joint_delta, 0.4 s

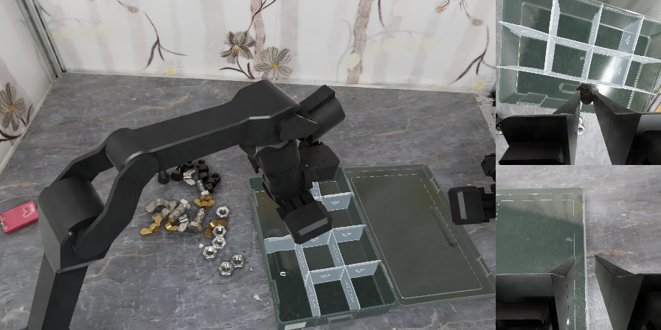R joints -24 93 55 -31 -24 -31, 345 -380 65, 47 24 -85, 23 -96 -14, 22. L joints -49 119 107 -68 8 14, 272 -45 116, 1 -22 -98, -89 -44 9, 13. Camera -120 2 701, 64 5 -76, 8 -100 0

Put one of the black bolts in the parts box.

R500500500500500500501 L341584637430534559493
